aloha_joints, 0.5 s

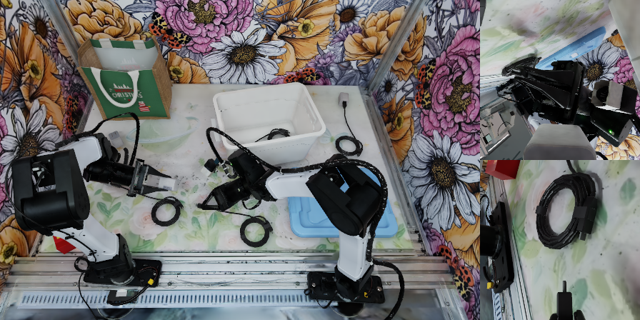R joints 47 111 56 7 -47 21, 193 100 56, -24 83 -51, 62 -28 -74, 8. L joints 17 92 50 -74 63 -31, 218 213 129, 6 -92 -39, 87 -14 47, 34. Camera -162 -7 844, 55 2 -83, 6 -100 2
[0.300, 1.605, 0.865, -1.288, 1.102, -0.540, 0.36, 0.828, 1.941, 0.974, 0.130, -0.825, 0.366, 0.09]

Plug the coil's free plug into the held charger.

[0.266, 1.546, 0.809, -1.245, 1.085, -0.629, 0.00, 0.822, 1.852, 0.988, 0.190, -0.931, 0.631, 0.00]
